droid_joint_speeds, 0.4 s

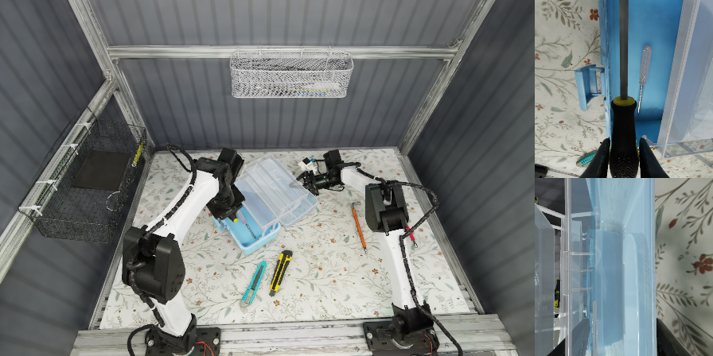R joints 10 150 118 -35 -71 15, 499 -47 51, -6 95 -30, 17 -29 -94, 53. L joints -20 99 90 -72 1 -55, 329 181 157, 13 -7 -99, 56 -82 13, 24. Camera -120 84 879, 63 -3 -77, -4 -100 1

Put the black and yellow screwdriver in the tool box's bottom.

[0.00, 0.00, 0.00, 0.00, 0.00, 0.00, 0.46, -0.03, 0.08, -0.49, 0.56, -0.01, -0.02, 1.00]
